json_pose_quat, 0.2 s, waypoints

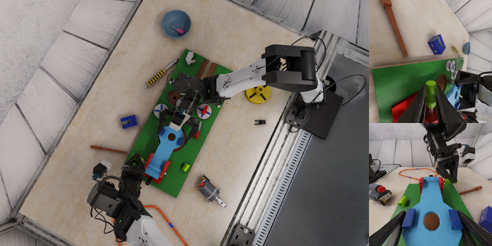R 379 42 88, 1 98 -22, 100 -1 0, 92. L 452 167 86, 33 -67 -67, -1 -71 70, 16. Camera 318 72 845, 6 -12 -99, -89 -46 0
{"right": {"position": [0.379, 0.042, 0.088], "rotation": [0.442, -0.555, -0.549, -0.443], "gripper": 0.092}, "left": {"position": [0.452, 0.167, 0.086], "rotation": [0.376, 0.912, 0.061, 0.154], "gripper": 0.016}}

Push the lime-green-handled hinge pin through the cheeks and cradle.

{"right": {"gripper": 0.093}, "left": {"position": [0.440, 0.166, 0.086], "rotation": [0.377, 0.910, 0.065, 0.157], "gripper": 0.013}}
